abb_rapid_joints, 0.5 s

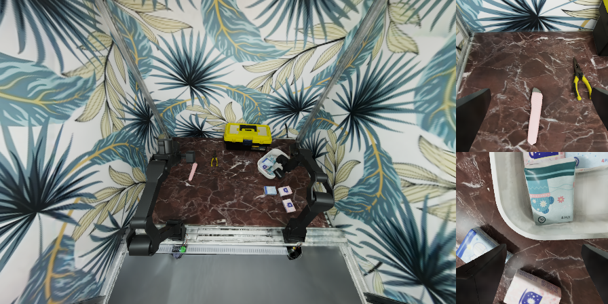R joints -7 104 82 -64 -14 -43, 350 -303 100, 9 23 -97, 60 -79 -14, 65. L joints 0 70 74 -44 1 0, 354 302 285, 76 -2 -64, -1 -100 2, 86. Camera -95 40 891, 61 0 -79, 2 -100 1
T_ROB_R: MoveAbsJ [-6.7,104.2,81.8,-64.2,-14.1,-42.6], vmax, fine, tool0;
T_ROB_R: g_MoveTo 65.2;
T_ROB_L: MoveAbsJ [0.0,70.0,74.1,-44.1,1.2,-0.4], vmax, fine, tool0;
T_ROB_L: g_MoveTo 86.0;

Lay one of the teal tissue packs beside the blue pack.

T_ROB_R: MoveAbsJ [-5.6,110.7,91.0,-64.2,-18.3,-48.4], vmax, fine, tool0;
T_ROB_R: g_MoveTo 66.1;
